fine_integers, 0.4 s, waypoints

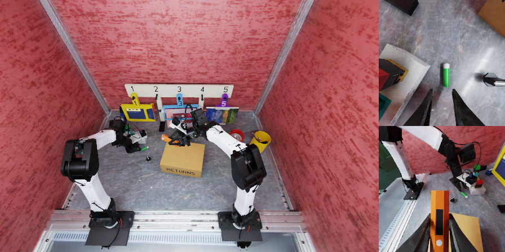R 315 28 225, -16 92 -36, 97 7 -24, 28. L 388 255 39, 24 -37 -90, -85 -52 -2, 37. Camera -125 -63 881, 63 0 -77, 1 -100 0
31480,2817,22511,-14877,-13646,-7444,2771,38786,25486,3939,25038,-14116,5909,3660

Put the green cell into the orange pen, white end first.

31637,2864,22665,-14860,-13739,-7575,0,38829,24544,2110,25094,-13954,5685,3646
